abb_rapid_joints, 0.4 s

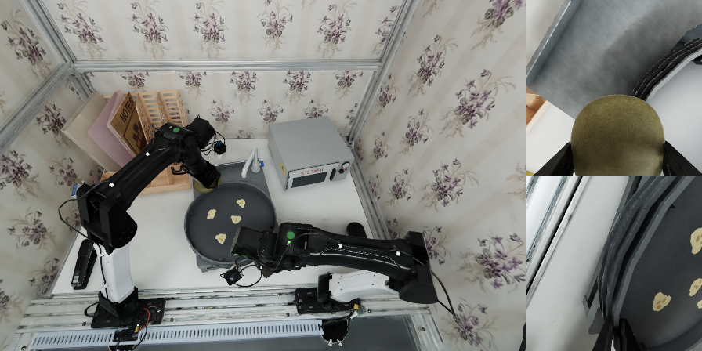R joints 73 66 58 -64 16 -50, 104 -87 160, 35 22 -91, 77 48 42, 5. L joints -32 115 116 -78 2 10, 359 73 186, 17 -14 -98, -67 -74 -1, 68. Camera -151 -71 844, 62 -6 -78, -7 -100 2
T_ROB_R: MoveAbsJ [73.2,66.2,57.7,-63.6,15.5,-49.9], vmax, fine, tool0;
T_ROB_R: g_MoveTo 4.7;
T_ROB_L: MoveAbsJ [-32.0,115.4,115.8,-78.2,2.4,10.4], vmax, fine, tool0;
T_ROB_L: g_MoveTo 68.0;

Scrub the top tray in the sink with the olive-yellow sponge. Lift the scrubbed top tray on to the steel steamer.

T_ROB_R: g_MoveTo 0.0;
T_ROB_L: MoveAbsJ [-38.6,105.6,105.9,-76.0,8.2,25.0], vmax, fine, tool0;
T_ROB_L: g_MoveTo 27.4;
